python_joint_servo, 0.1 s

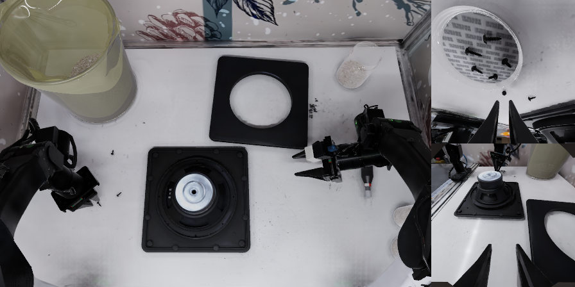R joints -6 118 77 -67 -60 -109, 335 -193 98, -6 88 -48, 100 6 -1, 41. L joints 12 105 64 -62 8 -30, 258 332 35, -19 -17 -97, 67 -74 -1, 17. Camera 147 2 848, 31 1 -95, 0 -100 -1
right.servo_j([-0.099, 2.058, 1.352, -1.174, -1.043, -1.906])
right.gripper.move(0.041)
left.servo_j([0.201, 1.831, 1.113, -1.078, 0.145, -0.527])
left.gripper.move(0.017)

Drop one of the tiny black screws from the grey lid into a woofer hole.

right.gripper.move(0.040)
left.servo_j([0.203, 1.875, 1.100, -1.037, 0.152, -0.530])
left.gripper.move(0.016)
